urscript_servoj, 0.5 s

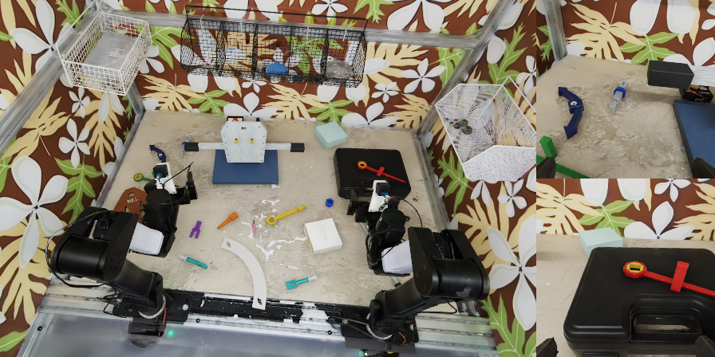R joints 0 88 9 68 -2 -2, 354 -288 101, 98 6 -20, 6 -100 2, 95. L joints -5 84 9 66 -14 -6, 350 311 114, 98 14 -17, 16 -99 7, 95. Camera -158 2 876, 57 2 -82, 8 -100 3
servoj([0.0083, 1.5359, 0.1576, 1.1952, -0.0311, -0.0332]) # right
rq_move(0) # right
servoj([-0.0884, 1.4723, 0.1596, 1.1507, -0.2419, -0.1040]) # left
rq_move(0) # left

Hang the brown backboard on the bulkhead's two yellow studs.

servoj([-0.0365, 1.2662, 0.2094, 0.7524, -0.2091, -0.1522]) # left
rq_move(39) # left
